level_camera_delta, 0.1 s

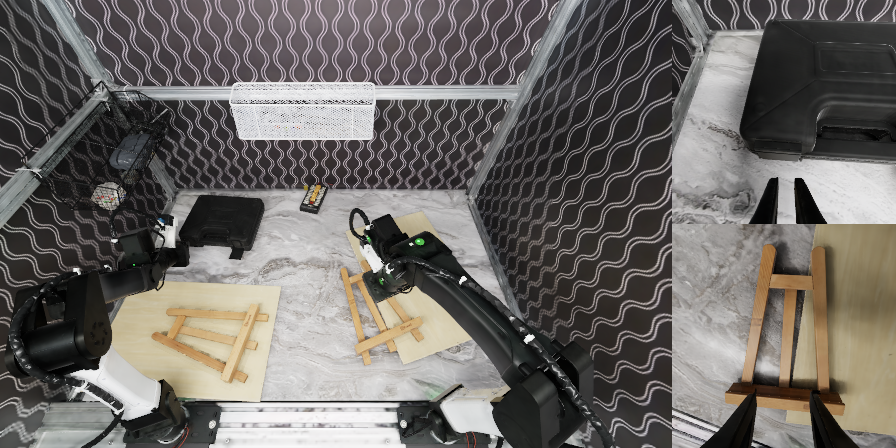R 105 640 316, -11 97 23, 91 0 42, 40. L -464 727 501, 1 58 81, 100 0 -1, 14. Camera 800, 0 78 63, 100 0 0

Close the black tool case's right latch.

R500500500500500500501 L533499478498500500540
